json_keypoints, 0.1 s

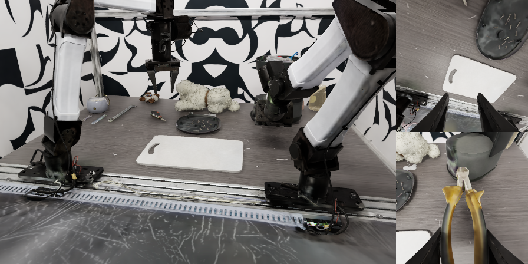R 289 -234 84, 77 -1 -64, -1 -100 1, 60. L 280 106 176, 0 0 -100, 33 -94 0, 44. Camera -550 -138 393, 91 15 -39, 16 -99 0
{"right": {"points": [196.3, -232.5, 159.7, 289.3, -193.6, 83.2, 288.7, -274.1, 83.8]}, "left": {"points": [279.7, 106.4, 295.8, 290.5, 75.8, 176.0, 269.2, 136.0, 175.7]}}

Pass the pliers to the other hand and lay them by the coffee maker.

{"right": {"points": [214.6, -262.7, 123.7, 305.1, -243.7, 44.6, 304.9, -283.6, 44.8]}, "left": {"points": [279.3, 106.3, 297.8, 291.5, 74.7, 178.3, 270.1, 135.2, 177.4]}}
